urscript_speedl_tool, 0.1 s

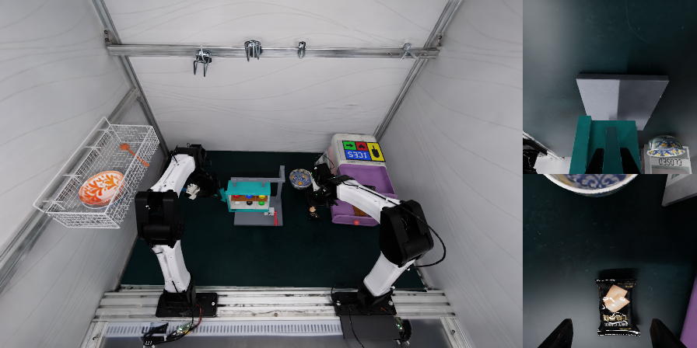R 243 779 499, -4 94 34, 100 1 8, 61. L -164 721 487, 42 91 -2, 0 2 100, 10. Camera 865, 1 76 64, 100 -1 0

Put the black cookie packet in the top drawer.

speedl(in_tool([-0.002, 0.004, 0.012, 0.00, 0.00, 0.00]), a=5) # right
rq_move(78) # right
speedl(in_tool([0.000, 0.000, 0.000, 0.00, 0.00, 0.00]), a=5) # left
rq_move(255) # left
